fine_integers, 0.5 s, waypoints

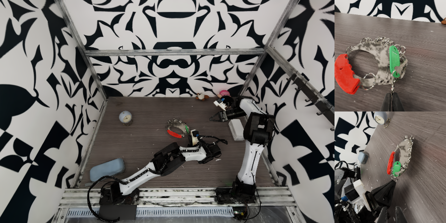R 408 -230 151, -1 92 -39, 56 -32 -76, 12. L 339 -97 40, 90 33 -29, 34 -94 -1, 1. Camera -116 62 885, 62 -1 -78, -1 -100 1
40787,-23036,15078,-19048,-5949,-3749,1215,33894,-9654,3970,-23267,-3999,-17240,105

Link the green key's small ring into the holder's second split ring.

40776,-23048,15085,-19057,-5957,-3731,1180,33887,-9797,3817,-23316,-4119,-17260,0
